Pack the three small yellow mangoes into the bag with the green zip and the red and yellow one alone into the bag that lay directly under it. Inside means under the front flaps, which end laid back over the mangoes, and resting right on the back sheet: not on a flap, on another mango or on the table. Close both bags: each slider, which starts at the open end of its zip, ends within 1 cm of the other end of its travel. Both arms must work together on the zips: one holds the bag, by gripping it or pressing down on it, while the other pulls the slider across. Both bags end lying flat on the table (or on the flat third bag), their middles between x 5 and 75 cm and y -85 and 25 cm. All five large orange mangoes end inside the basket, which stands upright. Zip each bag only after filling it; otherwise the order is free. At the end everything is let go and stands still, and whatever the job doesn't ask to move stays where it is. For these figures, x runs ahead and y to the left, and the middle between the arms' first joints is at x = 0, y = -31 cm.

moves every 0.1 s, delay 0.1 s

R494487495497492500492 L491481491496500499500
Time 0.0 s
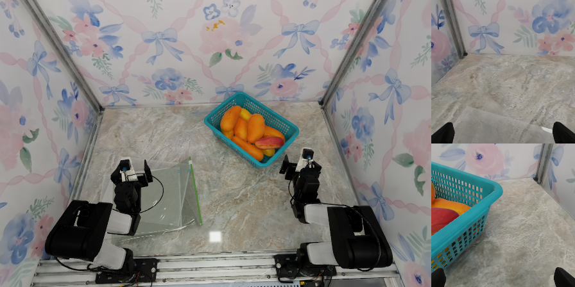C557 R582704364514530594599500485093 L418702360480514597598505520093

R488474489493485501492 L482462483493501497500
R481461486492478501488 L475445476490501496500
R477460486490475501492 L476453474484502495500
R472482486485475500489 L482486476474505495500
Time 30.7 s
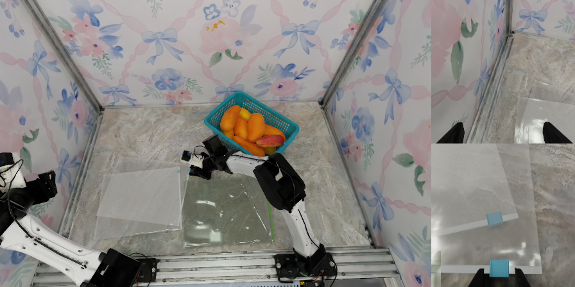C557 R474726364427569503508505600025 L373651322478554581596499527075

R490501499499500500493
R490501498499500500495
R492501498
R494501498
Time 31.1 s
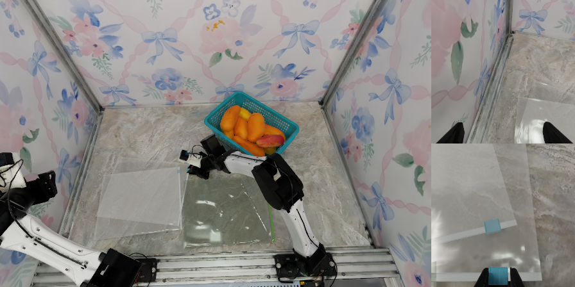C557 R472726364427569503509505599018 L373651322478554581596499527075

R496502498500499499483
R496502498500499499483
R497502498500499499487
R497501498500499500487
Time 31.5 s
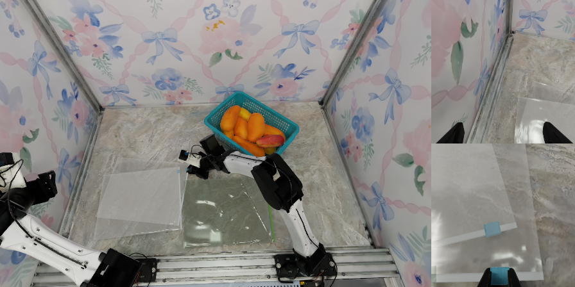C557 R471726364427569503509505599014 L373651322478554581596499527075

R497501497500499500487
R496491498500500502490
R494481498501501504490
R492471499501502506490
R491462500502503508490
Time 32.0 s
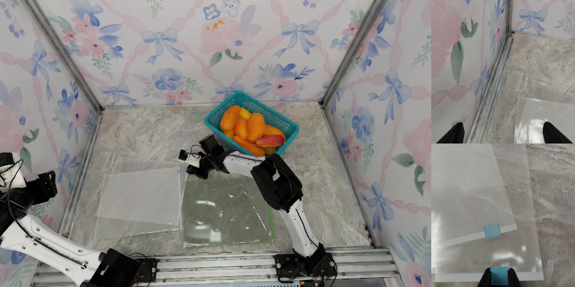C557 R471726364428569503510506599014 L373651322478554581596499527075

R490453501503503511490
R489443502504503513490
R489443505506502513490
R489445508507501512490
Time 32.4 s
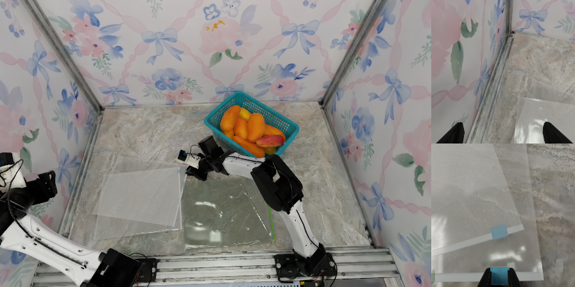C557 R470725362427569503513510599014 L373651322478554581596499527075

R490448508508500512490
R491452508508500511490
R491452508509499511490
R491452508509499511490
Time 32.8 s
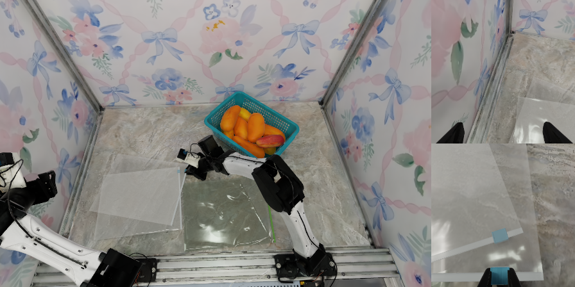C557 R470723362427568504515511598014 L373651322478554581596499527075

R491456508509499510490
R493466506507499508490
R496482502503499505490
R499496500
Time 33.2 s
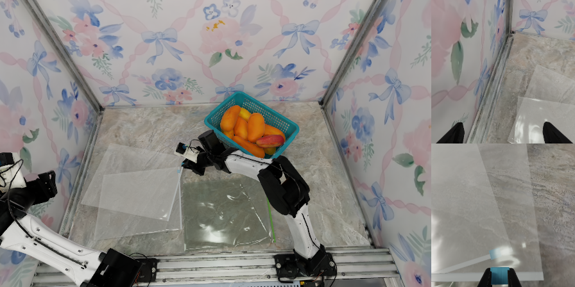C557 R468712365421561509514504599013 L373651322478554581596499527075

R501504499
R502505499
R502505500
R502505500
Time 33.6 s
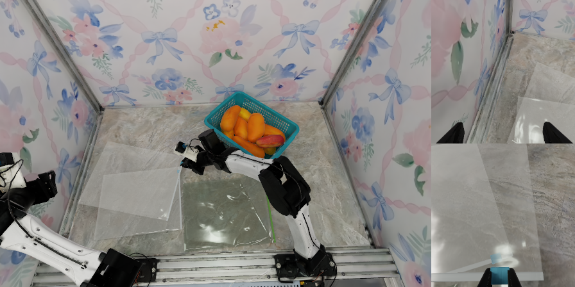C557 R467711364420560508513504599013 L373651322478554581596499527075

R502505500
R501505500
R501505499
R501504499
R501504500
R501504500
R500503500
R500503499
R500503500
R500503500
R501502501
R500502501
R500502500
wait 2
R514487488500505500490
R527473476501510501490
R539456466502514501490
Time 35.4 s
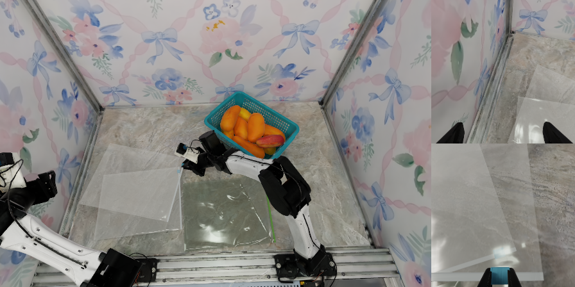C557 R470714361422562507515508599013 L373651322478554581596499527075

R536429470507517505490
R518433486510512507490
R520442485508513506490
R528455480505515503490
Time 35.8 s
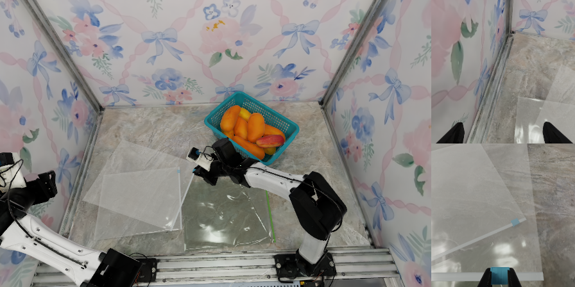C557 R482699351423561518527506596013 L373651322478554581596499527075

R539459470502517501490
R541448468504518502490
R540446473504520504490
R541455476501522503490
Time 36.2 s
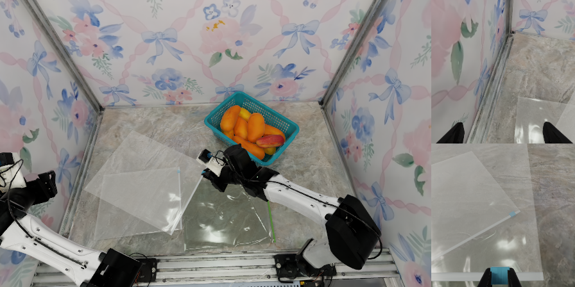C557 R492687341425558530540505591014 L373651322478554581596499527075

R541467480497525503490
R540473483494527503490
R540477485493528503490
R541476487492529504490
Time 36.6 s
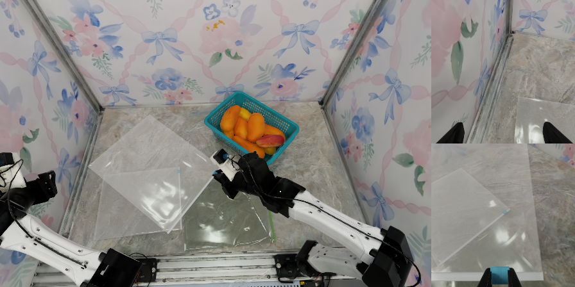C557 R502674333429556544557509581014 L373651322478554581596499527075

R540474490493530505490
R540468493494531506490
R537462494496531507490
R537460495496532508490
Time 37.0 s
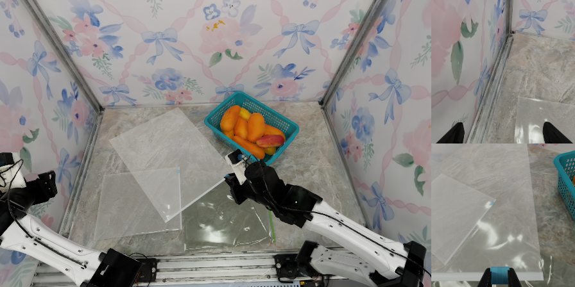C557 R511669329441559554575517563014 L373651322478554581596499527075

R534460495496531509490
R534462495496530509490
R529468497497523515490
R524474498499518520490
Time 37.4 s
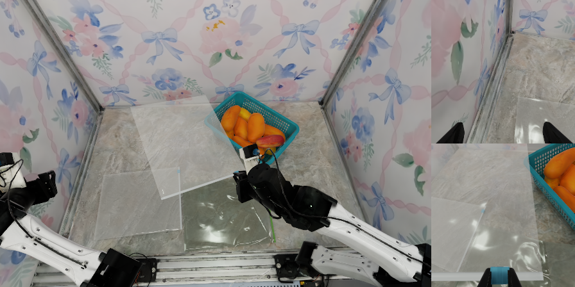C557 R517658326451559564587527542014 L373651322478554581596499527075

R520478499500513524490
R516477499501511527490
R510474501501509529490
R505472501501507530490
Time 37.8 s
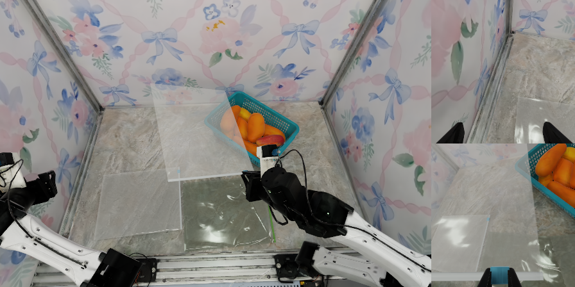C557 R523655324448552568584546529014 L373651322478554581596499527075

R502470500502506531490
R502470500502505532490
R502468499503505532490
R503466500503506533490
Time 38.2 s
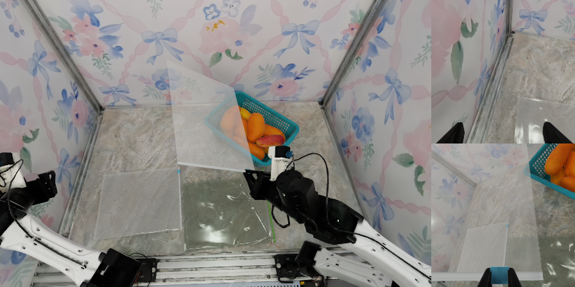C557 R524651324440540569571567523014 L373651322478554581596499527075

R502465500503506533490
R503465500503506533490
R504464501503506533490
R505463500503506533490
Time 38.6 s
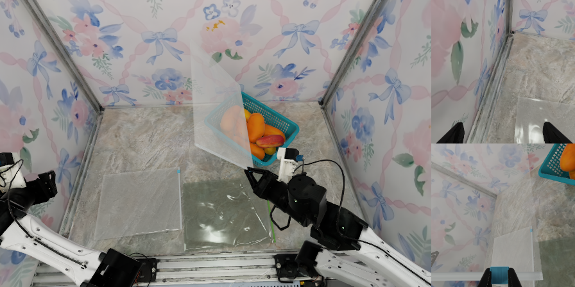C557 R524647323435525572552584517014 L373651322478554581596499527075

R505462500503506533490
R506462499503507533490
R507462500503508533490
R508462499503508534490
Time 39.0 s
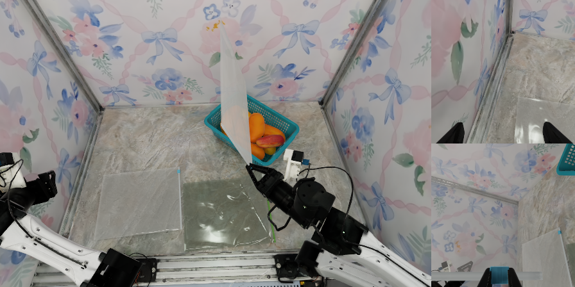C557 R524642323434509574528595513014 L373651322478554581596499527075

R510461500503508534490
R511462500503509534490
R512462499503509534490
R514462498503509534490
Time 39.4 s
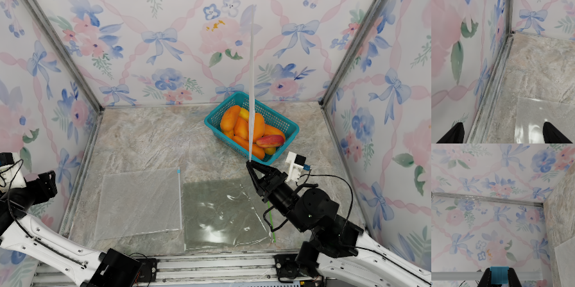C557 R523636322437493577502599510014 L373651322478554581596499527075

R516462499502509534490
R517463499501509535490
R516465499501509534490
R516468499501509534490
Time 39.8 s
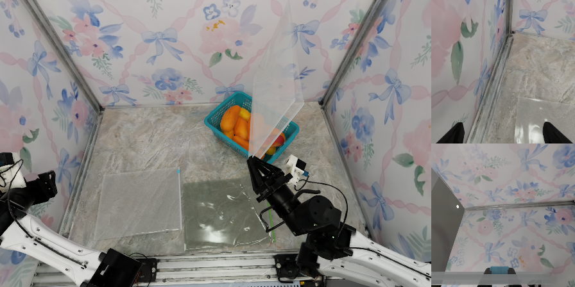C557 R523629321445477580474596510014 L373651322478554581596499527075

R517469499500509533490
R518469498500509534490
R518474498500508526490
R518482499501506518490
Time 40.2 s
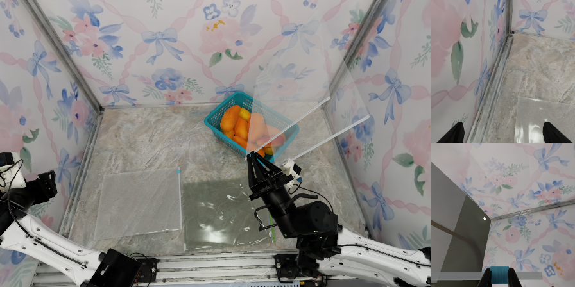C557 R523623321457466584450586510014 L373651322478554581596499527075

R518488499501505511490
R515492499501503507490
R513493498501503505490
R511495498501502503490
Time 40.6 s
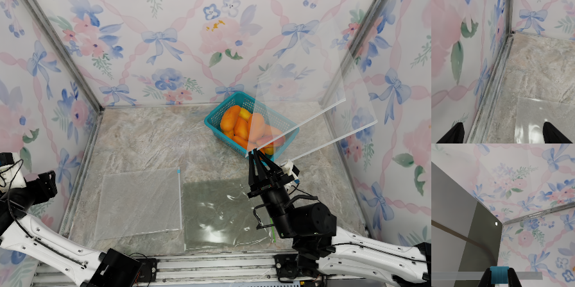C557 R524621322463463585443581511014 L373651322478554581596499527075

R509496499501502502490
R504499499
hold
hold
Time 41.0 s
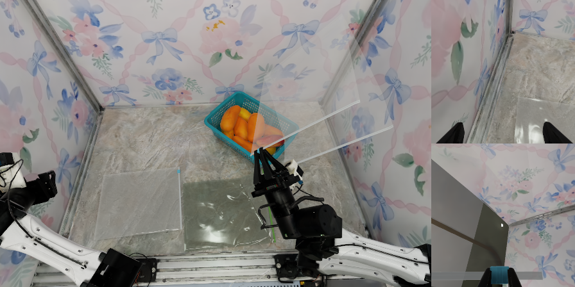C557 R527620321466460585439579512014 L373651322478554581596499527075

hold
hold
hold
hold
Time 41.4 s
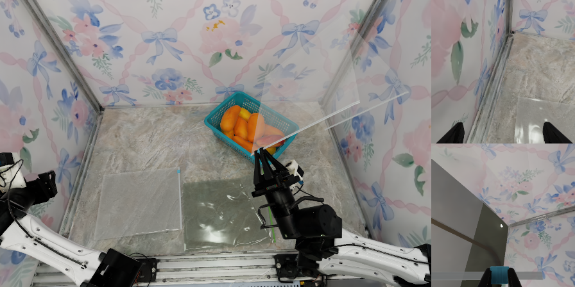C557 R527620321466461585440579513014 L373651322478554581596499527075

hold
hold
hold
hold
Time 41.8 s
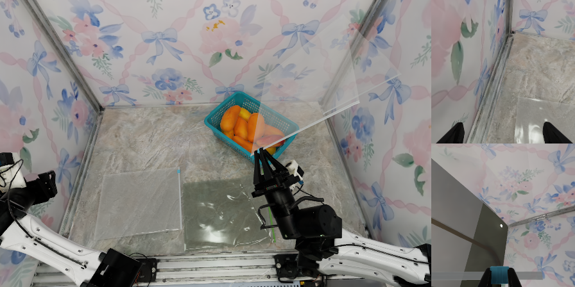C557 R527620321466461585440579513014 L373651322478554581596499527075

hold
hold
hold
hold
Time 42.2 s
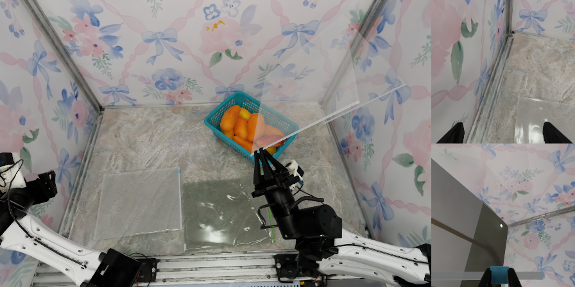C557 R527620321466461585440579513014 L373651322478554581596499527075

hold
hold
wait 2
R504503498495497494490
R509505496490494488490
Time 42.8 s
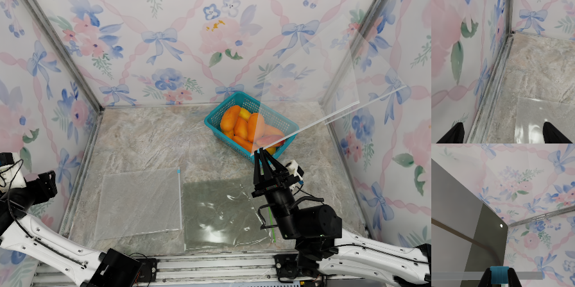C557 R527621321466461586441580512014 L373651322478554581596499527075

R514505494486492484490
R516503493484491483490
R511514495482491479490
R505525496479490476490
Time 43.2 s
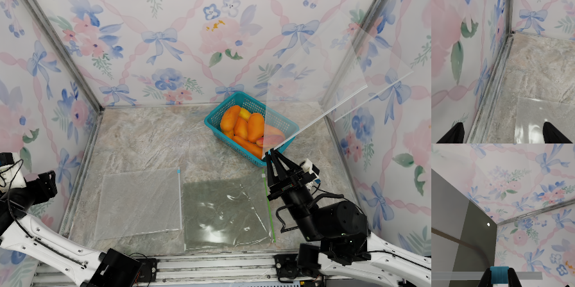C557 R533617319456473586449586501014 L373651322478554581596499527075

R503531495478489475490
R503530493478489476490
R499530490479489477490
R496530488479489477490
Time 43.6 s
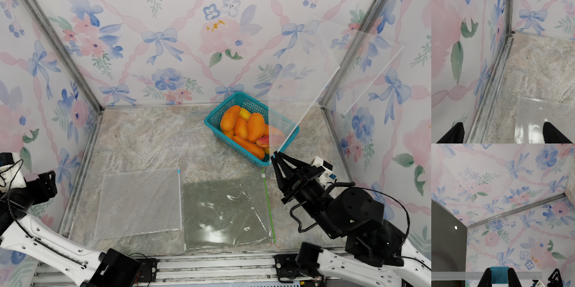C557 R536620318446498584471594483014 L373651322478554581596499527075

R494528488484490476490
R495525489490491475490
R494523489496491475490
R494518489499490475490
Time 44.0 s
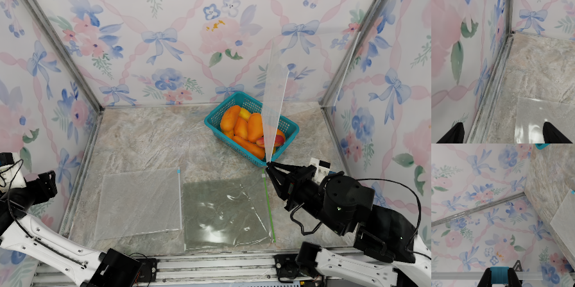C557 R533627314439525575497594467014 L373651322478554581596499527075

R491514489502490476490
R489512491503491476490
R487513493504492476490
R487513496504494475490
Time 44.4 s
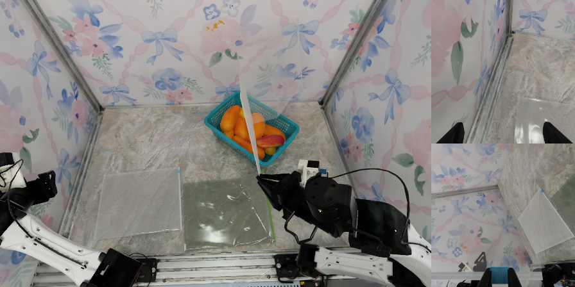C557 R527633309436541565526591468014 L373651322478554581596499527075

R487513499505494476490
R487512501506494476490
R486513503506494476490
R484513504506494477490
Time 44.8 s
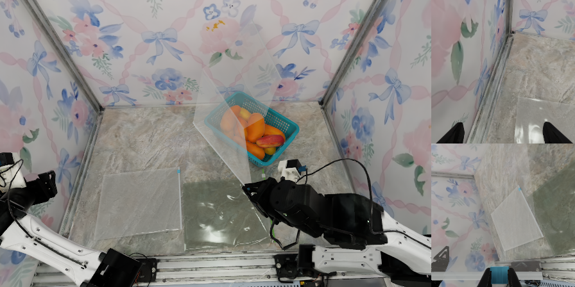C557 R519640306441557557553581474014 L373651322478554581596499527075

R479516507508496478490
R477517509510497481490
R481512511510499485490
R480511515510501487490
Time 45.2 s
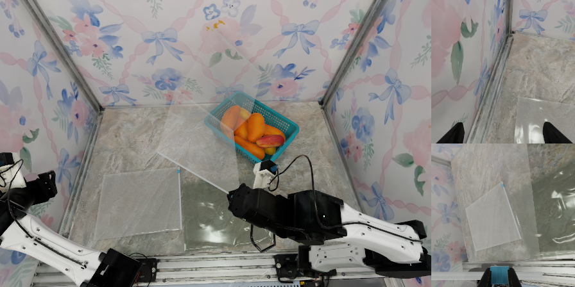C557 R510648305451569554573566483014 L373651322478554581596499527075

R477511518511502489490
R472511518512501489490
R468512520512501490490
R467511521512501490490
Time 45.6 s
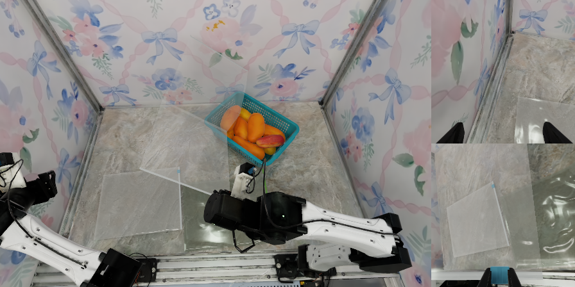C557 R502657307461574555584553489014 L373651322478554581596499527075

R466510523512501491490
R475502520511502495490
R475503520512501495490
R473504520512501494490
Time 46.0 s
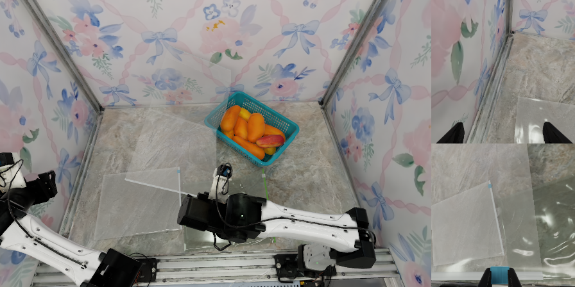C557 R491666310469575558591542494014 L373651322478554581596499527075

R466508522512501491490
R473506519511501493490
R474508519511501492490
R475507520512501492490
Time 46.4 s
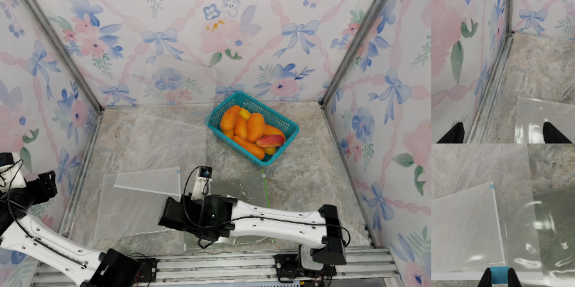C557 R482673313475576560595532499014 L373651322478554581596499527075

R468510522513501490490
R477509519511501491490
R478511518511500490490
R478510519512500489490
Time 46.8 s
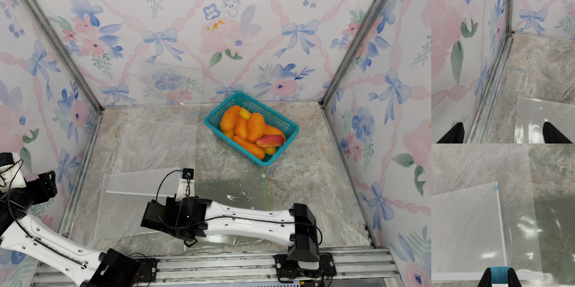C557 R473679316480575563597524503014 L373651322478554581596499527075

R474510520513500488490
R475520519512500487490
R479525517512500486490
R480523517512501487490
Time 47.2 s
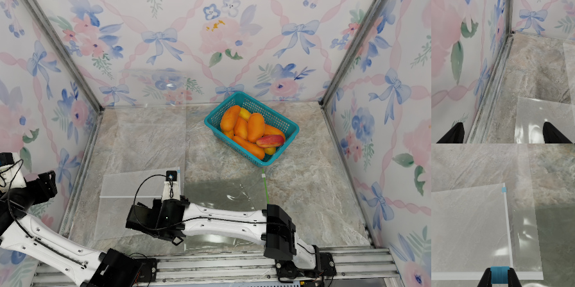C557 R463687318485573567599513507014 L373651322478554581596499527075

R481524516511501491490
R483527514510502495490
R486530513510502497490
R486522512510503500490
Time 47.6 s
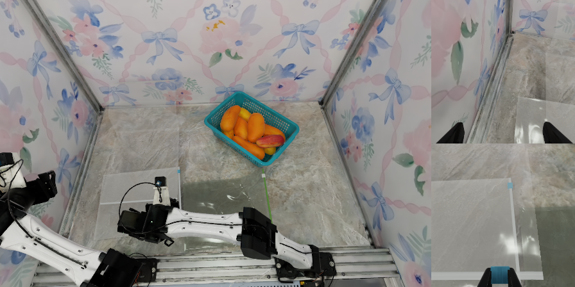C557 R457698320491572569599504509014 L373651322478554581596499527075

R487526511509503500490
R488531510509503500490
R489532510509503501490
R492535509508503500490
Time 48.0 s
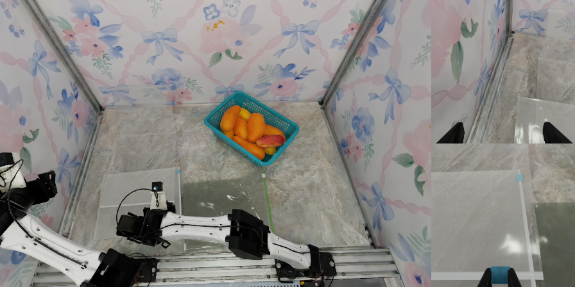C557 R452708321491570570599504510014 L373651322478554581596499527075

R494537508506503500490
R496534508505503501490
R499532508504503501490
R500521508504503501490
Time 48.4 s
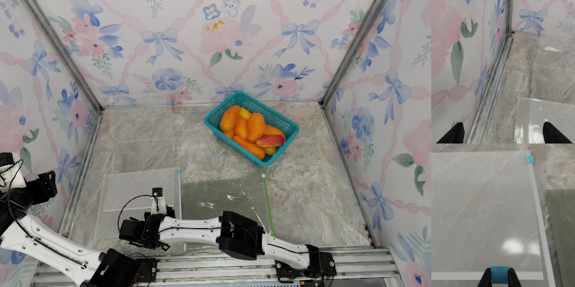C557 R451719321491570571599503510014 L373651322478554581596499527075

R500512508504503501490
R500505508504503501490
R502504508504503500490
R503505507504503499523
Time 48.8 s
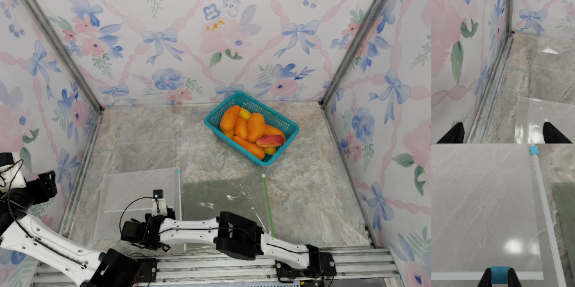C557 R450722321490570571599504510014 L373651322478554581596499527075

R504505507504503499523
R504504507504503499519
R503501506504503499500
R502499504503502500500
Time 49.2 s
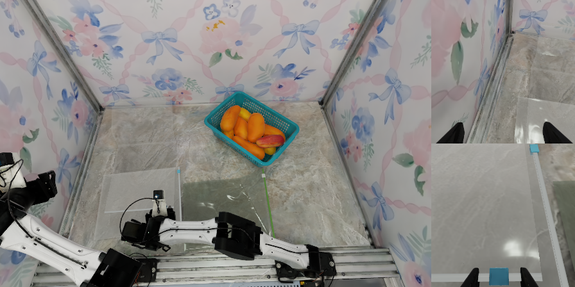C557 R450724321491569572600504509035 L373651322478554581596499527075

R501498503
R501479499
R500462495
R504447496500500500512
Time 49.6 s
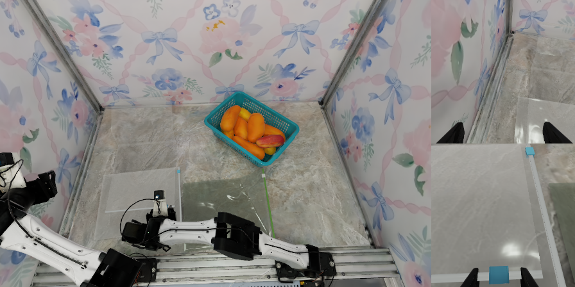C557 R451723322493568573600503508035 L373651322478554581596499527075

R509437498500500501512
R516434500500500500520
R520429502500499501514
R515442502500499502507
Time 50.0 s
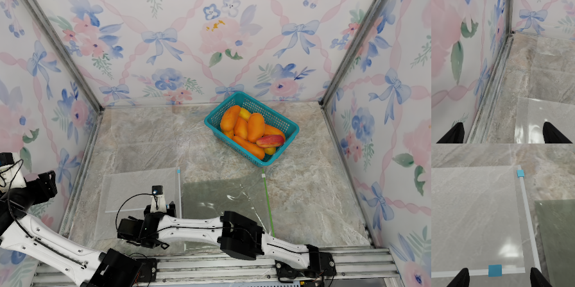C557 R452709322494567574600502507059 L373651322478554581596499527075

R510459500
R506476500
R504485501
R503486501
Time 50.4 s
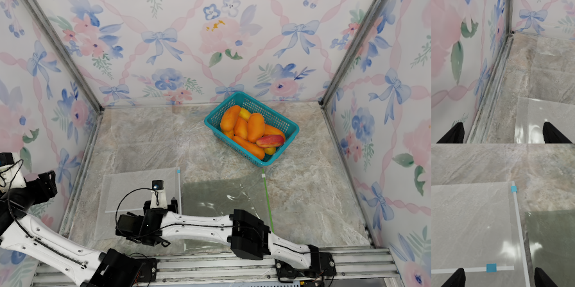C557 R454702322493567574600503507060 L373651322478554581596499527075

R502486501
R502487501
R501488500
R500489500
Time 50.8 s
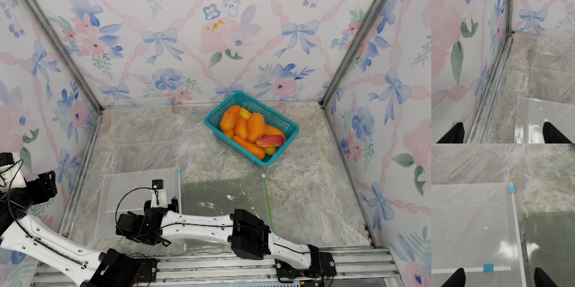C557 R455701322493567574600501508060 L373651322478554581596499527075

R499492499
R499498499
R500503499
R500504499
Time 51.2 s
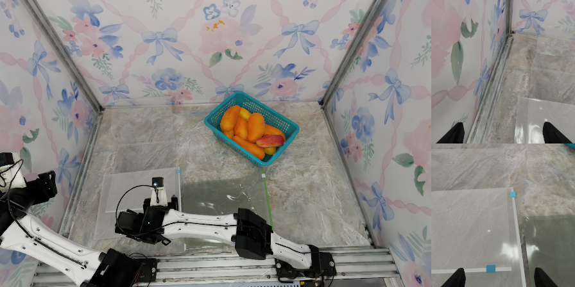C557 R455698322491567574600504508060 L373651322478554581596499527075

R500504499
R500504499
R500504499
R500503499
R500503500
